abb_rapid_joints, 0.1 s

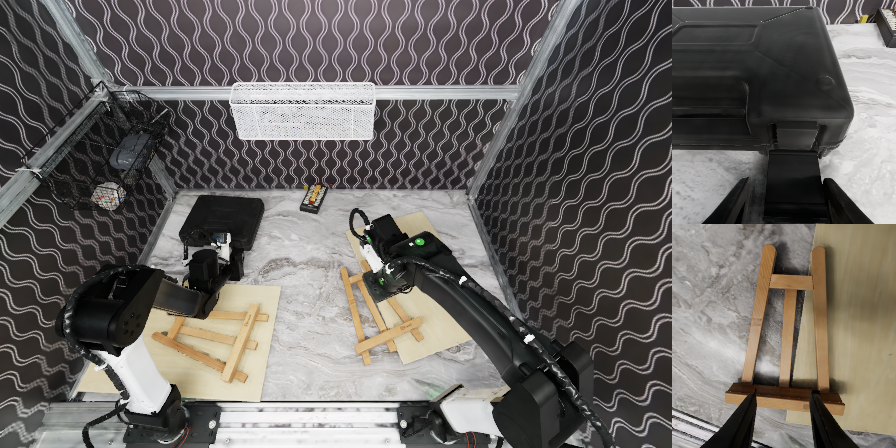R joints 29 81 72 -66 1 3, 260 -167 160, 23 11 -97, 43 -90 0, 40. L joints -7 108 33 47 -3 -2, 434 261 29, 88 -6 -48, -6 -100 0, 54. Camera -56 -62 800, 63 0 -78, 0 -100 0
T_ROB_R: MoveAbsJ [28.5,81.3,71.8,-66.2,1.0,2.8], vmax, fine, tool0;
T_ROB_R: g_MoveTo 39.6;
T_ROB_L: MoveAbsJ [-6.9,108.4,33.1,46.8,-2.5,-1.8], vmax, fine, tool0;
T_ROB_L: g_MoveTo 54.2;

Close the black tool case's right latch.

T_ROB_R: g_MoveTo 39.9;
T_ROB_L: MoveAbsJ [-7.0,112.3,33.8,49.9,-1.5,-1.1], vmax, fine, tool0;
T_ROB_L: g_MoveTo 55.7;
